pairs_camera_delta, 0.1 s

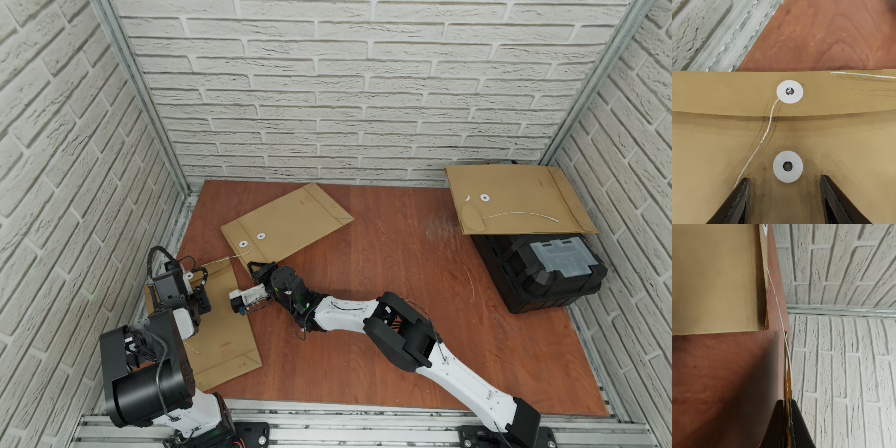R -228 116 979, -71 -43 56, -11 -71 -69, 4. L -385 197 946, -28 -2 96, 91 -31 26, 51. Camera 889, 1 -63 -78

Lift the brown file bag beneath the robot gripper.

R: rotation rx=+0.1 ry=-0.1 rz=+0.0 grip=-4 | L: position x=-2 y=-2 z=+8 rotation rx=+1.6 ry=-1.2 rz=+0.0 grip=+1
